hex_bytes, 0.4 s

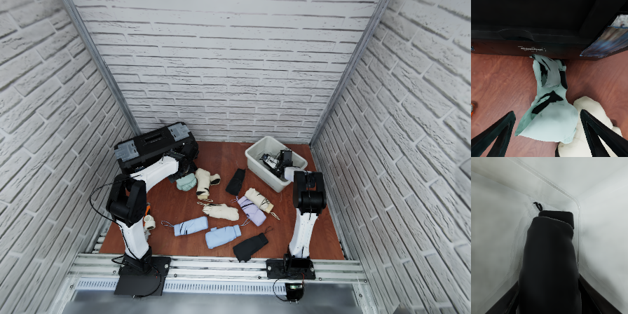R 265 879 649, -5 73 69, 55 -56 62, 54. L -265 809 542, -30 87 40, 81 1 58, 94. Camera 915, 2 78 63, 100 -3 0

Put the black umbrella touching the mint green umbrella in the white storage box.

7FA8067FD80D7FD80452680B8037F37FD807800012
